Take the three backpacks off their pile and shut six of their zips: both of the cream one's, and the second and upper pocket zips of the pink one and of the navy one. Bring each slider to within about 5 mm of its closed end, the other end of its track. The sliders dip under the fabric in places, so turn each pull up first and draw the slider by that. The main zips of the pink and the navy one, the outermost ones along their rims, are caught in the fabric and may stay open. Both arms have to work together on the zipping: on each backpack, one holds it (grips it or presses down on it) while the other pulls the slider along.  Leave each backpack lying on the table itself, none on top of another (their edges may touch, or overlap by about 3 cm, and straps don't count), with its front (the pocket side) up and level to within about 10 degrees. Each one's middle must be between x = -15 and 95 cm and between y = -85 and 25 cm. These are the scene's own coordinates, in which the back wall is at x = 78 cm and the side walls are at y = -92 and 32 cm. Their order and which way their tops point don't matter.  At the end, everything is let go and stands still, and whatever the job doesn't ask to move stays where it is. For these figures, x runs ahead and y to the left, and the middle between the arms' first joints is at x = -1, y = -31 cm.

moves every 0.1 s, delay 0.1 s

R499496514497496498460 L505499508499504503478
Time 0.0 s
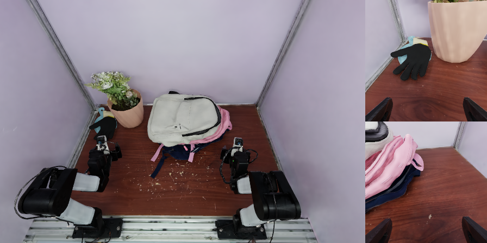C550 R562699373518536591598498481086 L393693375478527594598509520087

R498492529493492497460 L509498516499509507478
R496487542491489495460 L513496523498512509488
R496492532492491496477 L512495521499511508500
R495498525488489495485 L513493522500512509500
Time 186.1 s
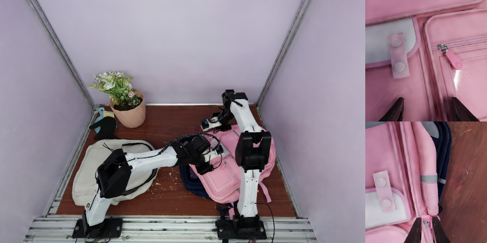C550 R535687389467594505467483593011 L529696348559579517527501404056

R473507479492494508490 L475538487491500514500
R473506479492494508490 L475538487491500514500
R473506479492494508490 L476538487491500514500
R473506479492494508490 L475538487491500514500
R470507478492494508490 L475538487491500514500
R467507477492494508490 L475538487491500514500
R467507477492494508490 L475538487491500514500
R465507476491494509490 L475538487491500514500
R462507475491494509490 L475538487491500514500
R463506475491494510490 L476538487491500514500
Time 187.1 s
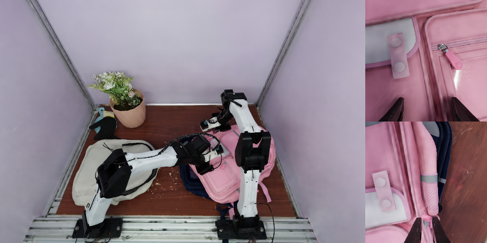C550 R535687389469595506467483593011 L529696348559579517527501404056

R463506475491494510490 L476538487491500514500
R464506475490494511490 L476537488491500514500
R464506475490494511490 L475537488491500514500
R464506475490494512490 L476537488491500514500
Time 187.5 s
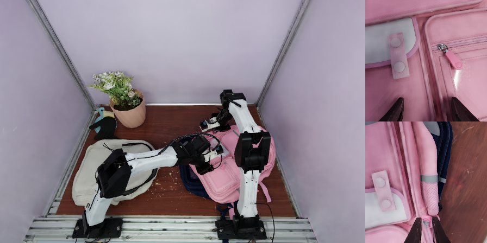C550 R535687389471595507467483593011 L528696348559579517527501404056

R464506475490494512490 L476537487491500514500
R464506475490494512490 L476538487491500514500
R464506475490494512490 L476537487491500514500
R473504482493496509514 L476537488491500514500
R483503489495497505511 L476538488491500514500
R489501493497498503509 L476537488491500514500
R503500502501501500500 L476537487491500514500
R505500505 L476538487491500514500
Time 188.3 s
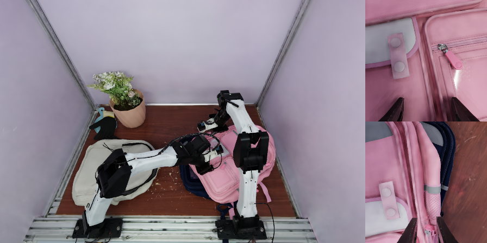C550 R531687387470595503464485592022 L528696348558579517527501404056

R504502504 L476538488491500514500
R509479503506502501500 L475538488491500514500
R514457503512503502500 L476538488491500514500
R526453499513505499500 L476538487491500514500
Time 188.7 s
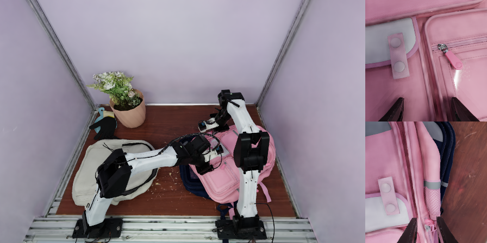C550 R533685388471596505465484592022 L528696348559579517527501404056

R535457494512507497500 L476538487491500514500
R540469490509509495500 L476538488491500514500
R530487492505507496500 L475538488491500514500
R530498489502507495500 L476538487491500514500
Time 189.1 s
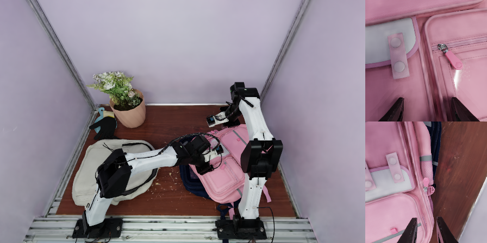C550 R544671387476595520472473592022 L528696348559579517527501404056

R532501488502508494500 L476538487491500514500
R539498487504510493500 L476538487491500514500
R533494492505508494500 L475538488491500514500
R533493492506508493500 L475538488491500514500
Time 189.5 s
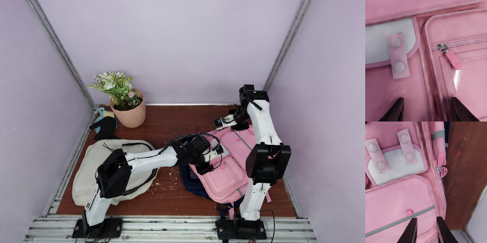C550 R555670382485596521478476595022 L528696348559579517527501404056

R533495490506509493500 L476538488491500514500
R537498485505510492500 L476538487491500514500
R532497489505509493500 L476538487491500514500
R531496489506509493500 L476537487491500514500
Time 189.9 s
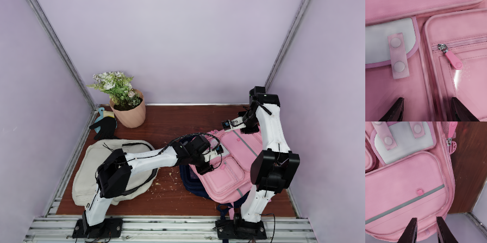C550 R566668377495597525486475596022 L528696348559579517527501404056

R531497487505510492500 L476538488491500514500
R536498481505511491500 L476538488491500514500
R530497487505509493500 L476538488491500514500
R518499495505525501500 L476538487491500514500
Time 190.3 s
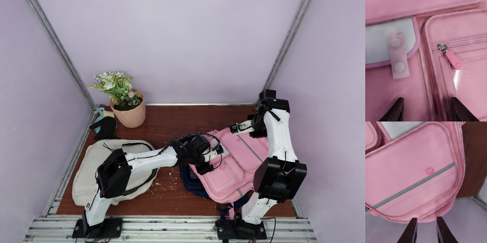C550 R577666370506596527493473596022 L528696348559579517527501404056

R507502502506541510500 L476538487491500514500
R502505504507555516500 L476538488491500514500
R501505505508563519500 L475538488491500514500
R500506504508567521500 L476538488491500514500
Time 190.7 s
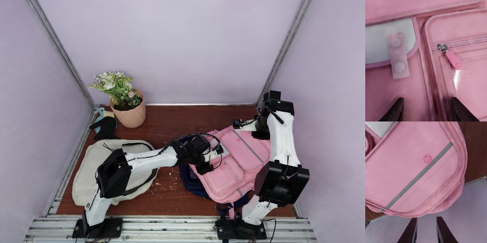C550 R579665368510596527528471592022 L528696348559579517527501404056

R500505505509570522500 L476538487491500514500
R500505505509571522500 L476538487491500514500
R500505505509571522500 L476538487491500514500
R500505505509571522500 L476538487491500514500
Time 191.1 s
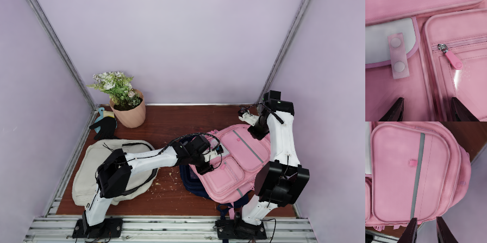C550 R579665368511596525581477553022 L528696348559579517527501404056

R501505505509572523500 L475538488491500514500
R501505505509572523500 L475538488491500514500
R501505505509572523500 L475538488491500514500
R508513498504559519500 L476538487491500514500
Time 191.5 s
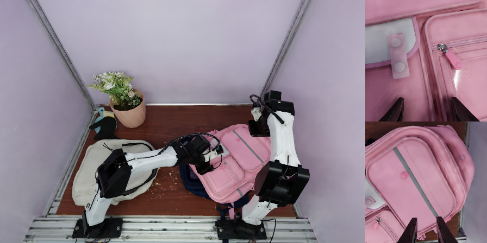C550 R579665368510596524599493489022 L528696348559579517527501404056

R515521490499546516500 L476538487491500514500
R521527482494535514500 L476538487491500514500
R520530479492529513500 L476538487491500514500
R517531479492525513500 L476538488491500514500
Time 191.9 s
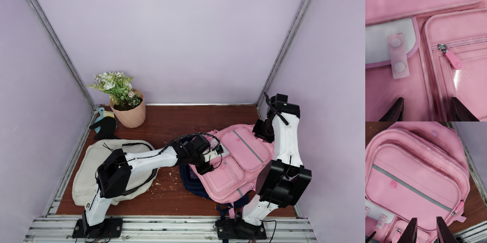C550 R584668363508598518584504445022 L528696348559579517527501404056

R514533478491523513500 L476538488491500514500
R513533477491523513500 L475538488491500514500
R511531477491522512500 L476538487491500514500
R506524485494516510500 L476538487491500514500
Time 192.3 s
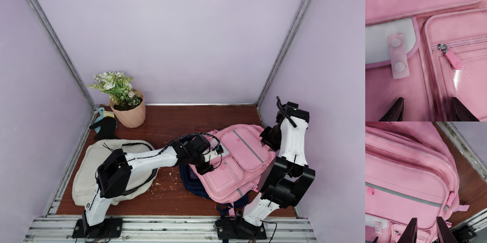C550 R591675355502600508568505426022 L528696348559579517527501404056

R503522486494515509500 L476538487491500514500
R502521487495514509500 L475538488491500514500
R503522485494514509500 L475538488491500514500
R501520489495511508500 L476538487491500514500
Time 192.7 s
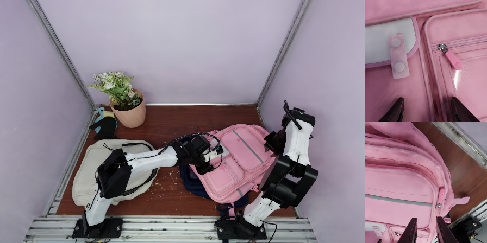C550 R593678350496600503556504417022 L528696348559579517527501404056

R500518491496509507500 L476538487491500514500
R498517493497508507500 L476538487491500514500
R499517492497508507500 L475538488491500514500
R499517492497508507500 L476538488491500514500
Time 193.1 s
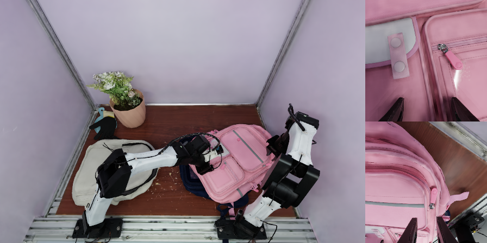C550 R595680347493600500549504413022 L528696348559579517527501404056

R499517492496508507500 L476538487491500514500
R498516492496508506500 L476538487491500514500
R498516493496507506500 L476538487491500514500
R497514495497506505500 L475538488491500514500
